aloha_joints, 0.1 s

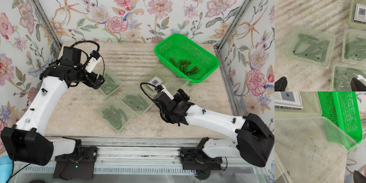R joints 50 74 39 -28 51 -4, 269 -185 131, 78 -28 -55, 29 -62 73, 89. L joints -9 74 69 -51 15 19, 318 211 230, 51 -33 -80, -55 -84 -1, 90. Camera -148 13 885, 51 0 -86, 1 -100 1
[-0.162, 1.287, 1.210, -0.888, 0.254, 0.340, 0.96, 0.875, 1.285, 0.676, -0.483, 0.893, -0.077, 0.95]

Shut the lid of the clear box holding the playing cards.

[-0.162, 1.287, 1.210, -0.888, 0.254, 0.340, 0.96, 0.830, 1.294, 0.831, -0.638, 0.803, -0.108, 0.96]
